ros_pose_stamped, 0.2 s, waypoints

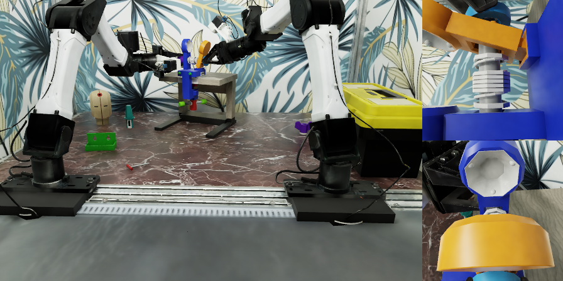R 476 -20 243, 37 85 -36, 91 -41 -4, 32. L 520 78 240, 50 -87 2, 3 -1 -100, 26. Camera -658 -73 354, 95 4 -32, 4 -100 0
right_pose: {position: {x: 0.4764, y: -0.0197, z: 0.2433}, orientation: {x: -0.700, y: -0.436, z: -0.465, w: 0.320}}
right_gripper: {position: 0.0317}
left_pose: {position: {x: 0.5197, y: 0.0781, z: 0.2398}, orientation: {x: -0.172, y: 0.678, z: -0.689, w: 0.191}}
left_gripper: {position: 0.0259}

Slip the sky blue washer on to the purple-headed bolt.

right_pose: {position: {x: 0.4742, y: -0.0204, z: 0.2451}, orientation: {x: -0.699, y: -0.436, z: -0.466, w: 0.323}}
right_gripper: {position: 0.0443}
left_pose: {position: {x: 0.5171, y: 0.0721, z: 0.2398}, orientation: {x: -0.174, y: 0.684, z: -0.686, w: 0.176}}
left_gripper: {position: 0.0151}
